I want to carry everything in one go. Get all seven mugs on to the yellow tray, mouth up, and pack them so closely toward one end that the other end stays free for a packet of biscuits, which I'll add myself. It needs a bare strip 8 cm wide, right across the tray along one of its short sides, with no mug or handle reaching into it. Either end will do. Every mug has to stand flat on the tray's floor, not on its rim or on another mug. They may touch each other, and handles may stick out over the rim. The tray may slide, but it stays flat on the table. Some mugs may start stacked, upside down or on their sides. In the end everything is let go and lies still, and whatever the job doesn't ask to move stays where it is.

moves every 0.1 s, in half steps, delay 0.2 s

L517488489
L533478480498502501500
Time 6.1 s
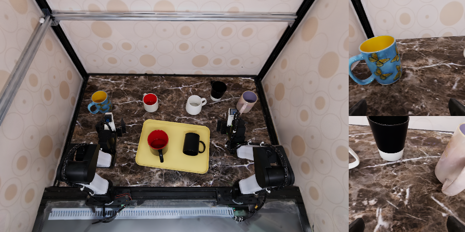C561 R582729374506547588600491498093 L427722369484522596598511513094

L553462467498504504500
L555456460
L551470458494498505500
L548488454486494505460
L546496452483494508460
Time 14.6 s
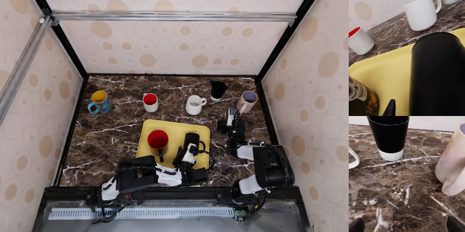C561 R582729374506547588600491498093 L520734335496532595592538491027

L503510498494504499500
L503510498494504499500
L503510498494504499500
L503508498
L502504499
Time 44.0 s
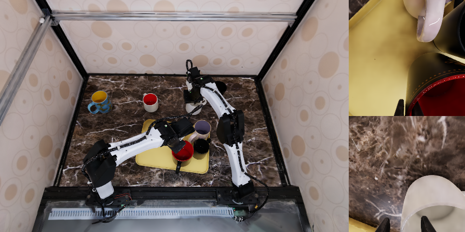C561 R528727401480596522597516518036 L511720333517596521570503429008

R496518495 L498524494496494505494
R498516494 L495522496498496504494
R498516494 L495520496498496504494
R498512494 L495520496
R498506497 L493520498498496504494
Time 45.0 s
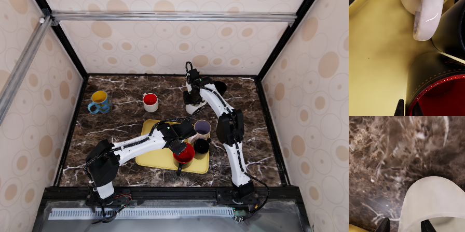C561 R528731400481596521597516516036 L511723332515597519572502430008

R498494501
R501494502
R501494502
R501494502
R501494502
R501494502
R501494502
R501494502
R501494502
R501494502
R500496500
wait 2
R500498500500502500464 L500498500500500500524
R500498500500502500464 L500498500500500500524
R500498500500500500486 L497500500500500500518
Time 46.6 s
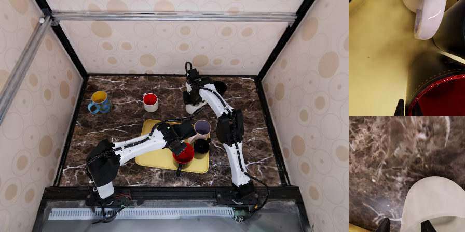C561 R527731400481596521597516516025 L511724332515597519572503430010

R501496502500500500494 L492504496
R500498500500500500494 L491506494
R500496503500500500494 L491506494
R498496504 L490494493
R498496504 L490480490
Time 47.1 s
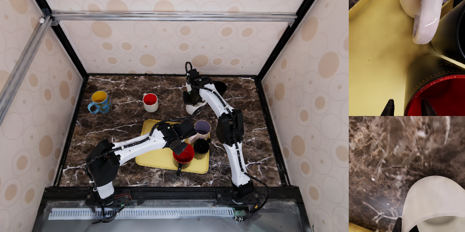C561 R528731400481596520597516515008 L512723332517597520572502430030

R498496504 L489464488
R497494502 L490448487
R497488502 L481440505500496500500
R496484501 L469442519500492500500
R497488500 L452462542500484503500
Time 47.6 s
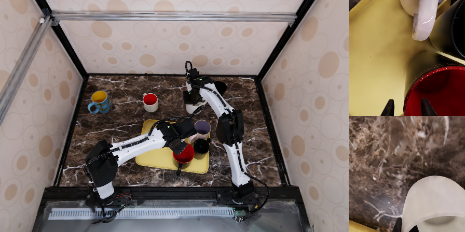C561 R528729400481596521597516516008 L512719331516597520572502430030

R498492497 L441480560498478504500
R498494497 L436490571496476505500
R498496497 L453494554498484504500
R494494495 L460500553498484504506
R493492490 L458510557496482505506
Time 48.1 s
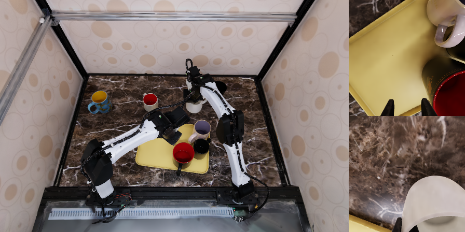C561 R528725400480596521597516516008 L504711341514596522580502440030

R489486488500498500494 L452512569495478506500
R491486492 L459514559495482506500
R490478490 L456516558495480506500
R492470489 L454514558495478506500
R489460488 L449512569496474505500
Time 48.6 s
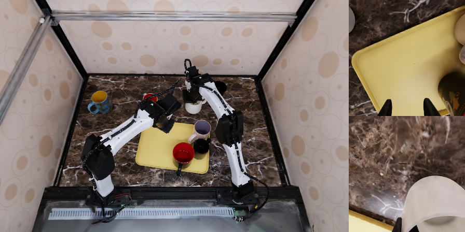C561 R526725398481596520597516516008 L496710354512596524588501452036

R490460490 L455514557496478505500
R489456486 L454514558495476506500
R489456483 L452514559495474506500
R489450478504500502494 L446512571495470506500
R490448480 L451514555493476508500
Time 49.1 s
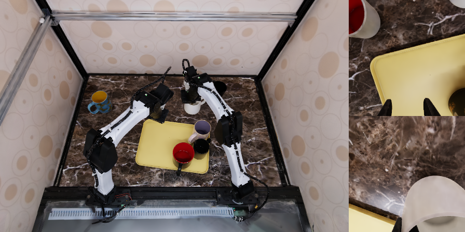C561 R524723396481596519597516517008 L489710365509596526594501465036

R487442477507498502494 L447514556493474508500
R485436474510500503494 L447514556493474508500
R484432469510500503494 L441512568493470508500
R488442471508500504494 L449516552493476508500
R489452468507500502494 L443518551492476509500
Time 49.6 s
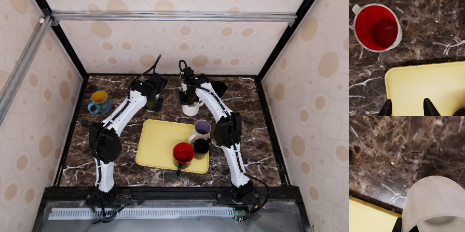C561 R521721392482597517597515518008 L482708379505596527598500481036

R491462464 L443518551490476507500
R486464463 L440516566490472507500
R487462473508500504494 L446522548490476507500
R480462467509500506494 L445540540487478510500
R477464460509500506494 L445556534486478511500
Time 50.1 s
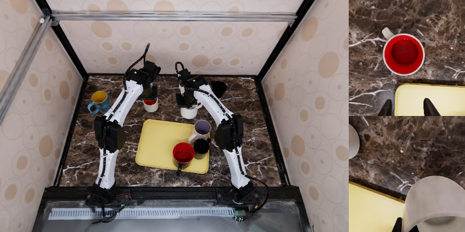C561 R518717385482597516597515519008 L474707393502596529600499496036

R481466465508502504494 L455552534489482508500
R474466457509500506494 L465570519489488508500
R474468452509502506494 L468580507489492508500
R476474443508502504494 L476562505492494506500
R471472442509502506494 L484524512
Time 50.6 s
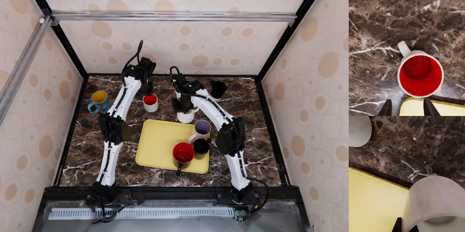C561 R513716377481597516597515520008 L468715400497597524600501506036

R473476448509502506494 L489494518508496501500
R479480456509504506494 L487494513507496502500
R485486467509506506494 L486496508504496502500
R488490471509506506494 L485496504
R491496479508504504494 L486498501
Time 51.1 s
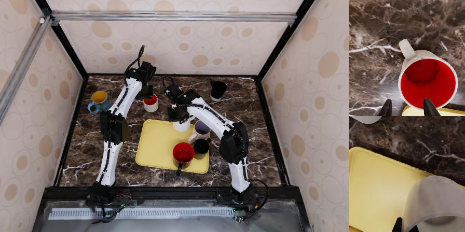C561 R507716364481597516596515522008 L467721401496597522600502507036

R493498485508504504494 L489498498
R495500494509504506494 L496496498
R499500498509504506494 L499492498
R501498502509502506494 L500490500
R500496503509502506494 L502494499
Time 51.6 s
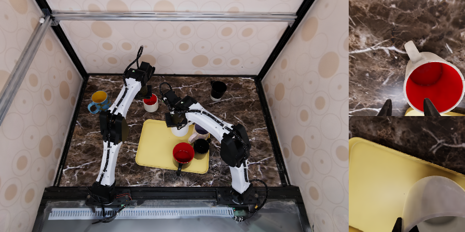C561 R506720360481597516597515521008 L465721401495597522600503509036

R500494503509502506494
R500494503508502504494
R500494503508502504494
R501496502508500504494
R503500500507500502494
